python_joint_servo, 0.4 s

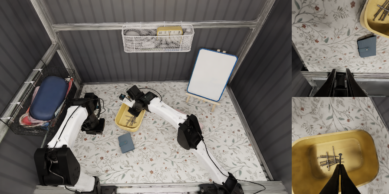R joints 45 147 141 -52 0 -17, 436 132 93, 36 38 -86, 85 -50 14, 2. L joints 0 87 75 -79 -1 0, 260 303 149, -2 0 -100, 0 -100 0, 23. Camera -102 39 890, 62 1 -78, -1 -100 -2
right.servo_j([0.780, 2.565, 2.464, -0.913, -0.001, -0.296])
right.gripper.move(0.002)
left.servo_j([-0.007, 1.526, 1.317, -1.375, -0.019, 0.003])
left.gripper.move(0.023)

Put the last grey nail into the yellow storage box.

right.servo_j([0.781, 2.688, 2.549, -0.916, 0.002, -0.364])
right.gripper.move(0.000)
left.gripper.move(0.025)
